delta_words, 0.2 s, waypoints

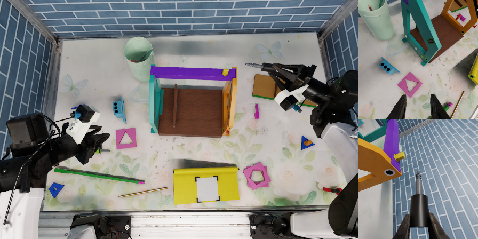R 268 611 312, -82 5 56, 16 -93 33, 23. L -236 632 130, 52 71 47, 75 -12 -65, 33. Camera 868, -2 97 26, 100 2 0

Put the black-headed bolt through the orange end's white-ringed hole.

R right 10 down 46 away 2 tipaway 19 ccw 3 tipright 10 close 23 L left 70 down 50 near 30 tipnear 21 ccw 33 tipright 3 close 1
